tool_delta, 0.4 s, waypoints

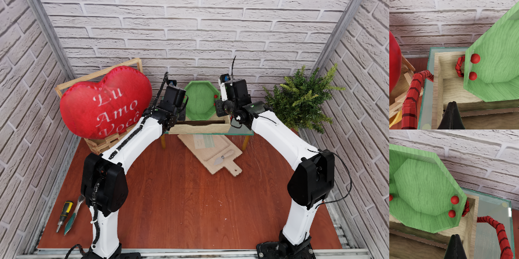R 135 616 651, -19 57 80, 96 -7 27, 0. L -61 642 637, 2 59 81, 100 -1 -2, 0. Camera 883, 3 77 63, 100 -4 0

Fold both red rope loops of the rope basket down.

R481509501491493514500 L500500500
